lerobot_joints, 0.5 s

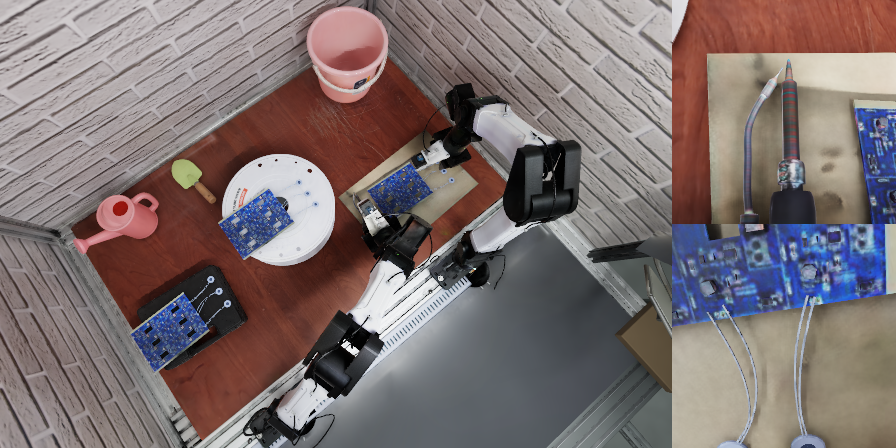R joints -30 97 62 -56 -6 -106, 255 -435 52, 2 9 -100, 97 -24 0, 35. L joints -74 133 94 -21 -40 -60, 249 -172 35, 72 -19 -67, -10 -98 16, 28. Camera 145 41 918, 17 -14 -98, -63 -78 0
{"right_j1.pos": -29.6, "right_j2.pos": 97.2, "right_j3.pos": 62.0, "right_j4.pos": -55.5, "right_j5.pos": -5.6, "right_j6.pos": -106.2, "right_grip.pos": 40, "left_j1.pos": -74.0, "left_j2.pos": 132.7, "left_j3.pos": 93.6, "left_j4.pos": -20.5, "left_j5.pos": -40.5, "left_j6.pos": -60.4, "left_grip.pos": 32}

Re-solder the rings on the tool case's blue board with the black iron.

{"right_j1.pos": -29.6, "right_j2.pos": 97.2, "right_j3.pos": 62.0, "right_j4.pos": -55.5, "right_j5.pos": -5.6, "right_j6.pos": -106.2, "right_grip.pos": 40, "left_j1.pos": -74.0, "left_j2.pos": 132.7, "left_j3.pos": 91.8, "left_j4.pos": -16.8, "left_j5.pos": -41.3, "left_j6.pos": -59.0, "left_grip.pos": 0}
